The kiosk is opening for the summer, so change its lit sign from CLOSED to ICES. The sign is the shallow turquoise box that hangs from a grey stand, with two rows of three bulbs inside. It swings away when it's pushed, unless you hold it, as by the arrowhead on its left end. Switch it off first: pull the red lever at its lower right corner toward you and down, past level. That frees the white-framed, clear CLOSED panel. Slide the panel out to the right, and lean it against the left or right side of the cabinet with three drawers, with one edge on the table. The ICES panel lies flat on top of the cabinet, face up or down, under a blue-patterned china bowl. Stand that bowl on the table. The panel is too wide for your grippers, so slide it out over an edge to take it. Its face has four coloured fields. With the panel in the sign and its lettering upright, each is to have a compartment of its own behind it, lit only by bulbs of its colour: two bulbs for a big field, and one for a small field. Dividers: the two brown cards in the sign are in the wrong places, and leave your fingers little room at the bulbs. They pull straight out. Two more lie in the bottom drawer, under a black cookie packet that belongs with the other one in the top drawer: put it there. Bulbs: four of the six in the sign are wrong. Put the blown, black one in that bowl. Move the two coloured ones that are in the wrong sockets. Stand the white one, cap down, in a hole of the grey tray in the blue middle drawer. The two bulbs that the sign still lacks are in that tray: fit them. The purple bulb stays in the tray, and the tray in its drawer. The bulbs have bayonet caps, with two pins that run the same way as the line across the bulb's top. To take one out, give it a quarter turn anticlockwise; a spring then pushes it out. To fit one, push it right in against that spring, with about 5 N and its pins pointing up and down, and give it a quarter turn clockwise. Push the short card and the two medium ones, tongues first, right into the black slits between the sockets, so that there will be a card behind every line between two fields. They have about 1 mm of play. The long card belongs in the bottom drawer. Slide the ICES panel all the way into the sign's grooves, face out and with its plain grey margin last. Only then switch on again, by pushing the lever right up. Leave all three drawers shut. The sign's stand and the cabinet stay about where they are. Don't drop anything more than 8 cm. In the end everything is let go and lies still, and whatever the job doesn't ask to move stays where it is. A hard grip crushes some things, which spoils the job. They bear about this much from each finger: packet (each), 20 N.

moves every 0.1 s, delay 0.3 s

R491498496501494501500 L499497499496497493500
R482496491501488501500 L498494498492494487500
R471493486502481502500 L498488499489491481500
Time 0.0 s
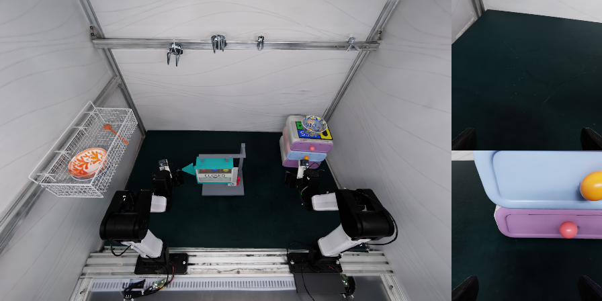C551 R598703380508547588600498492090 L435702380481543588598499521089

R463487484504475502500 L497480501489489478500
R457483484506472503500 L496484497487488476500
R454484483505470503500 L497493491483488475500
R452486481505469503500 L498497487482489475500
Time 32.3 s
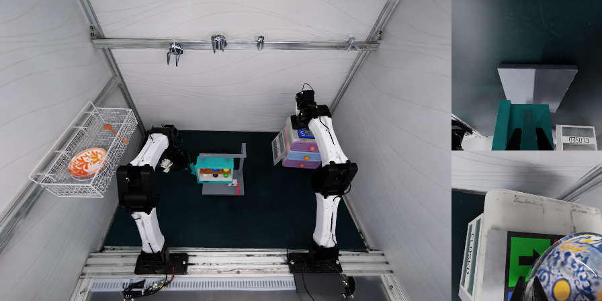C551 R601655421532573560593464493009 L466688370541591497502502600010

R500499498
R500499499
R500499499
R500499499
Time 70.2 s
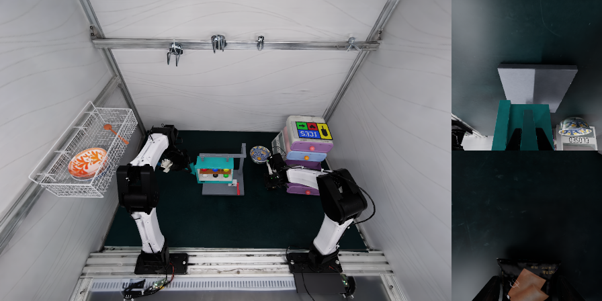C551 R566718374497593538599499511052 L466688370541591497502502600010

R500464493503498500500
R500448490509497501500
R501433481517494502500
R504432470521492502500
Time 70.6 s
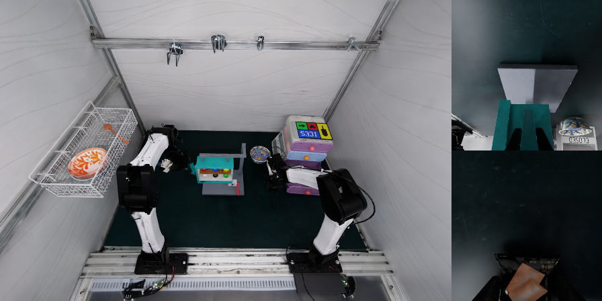C551 R566718372498593535599498511052 L466688370541591497502502600010

R507438462522491500500
R507441462522490499500
R510445469523492499500
R514449474523493499500
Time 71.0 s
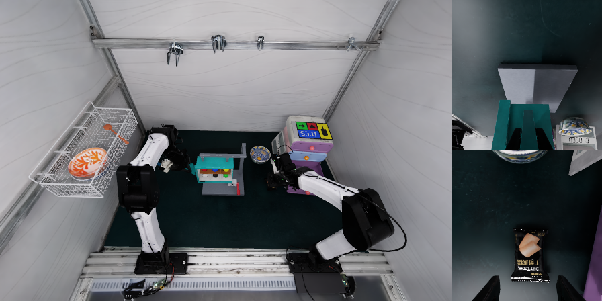C551 R566699366493586551599499515052 L466688370541591497502502600010

R521459486522498498500
R525466496521501498500
R532476511519505498500
R537480523520508500500
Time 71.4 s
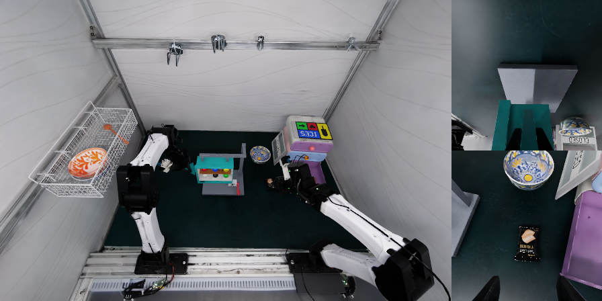C551 R569680355487570570597496522052 L466688370541591497502502600010

R527482523517507500500
R523482526518506502495
R522479530519506502495
R528482533519508503500
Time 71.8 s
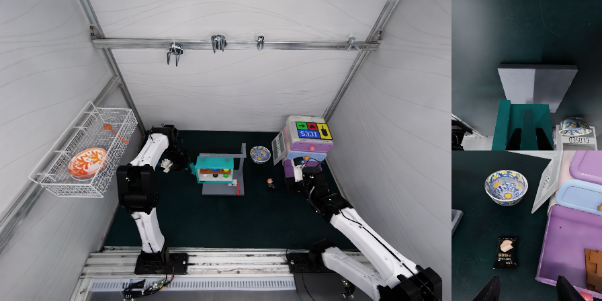C551 R580676357495559580599491513052 L466688370541591497502502600010

R530483535519509503500
R529481536521508503500
R528478536521508502500
R528476535522508502495
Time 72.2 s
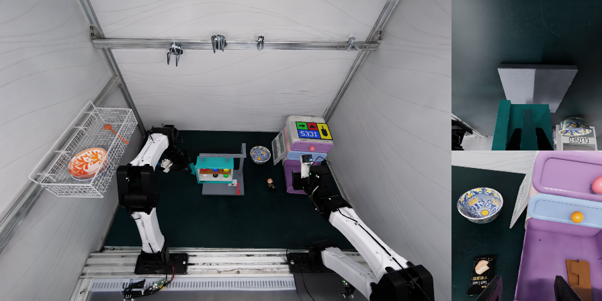C551 R589676364503550586600491502048 L466688370541591497502502600010

R525474532521507502495
R523475528520507501500
R519476524518505501500
R512477516515503501500
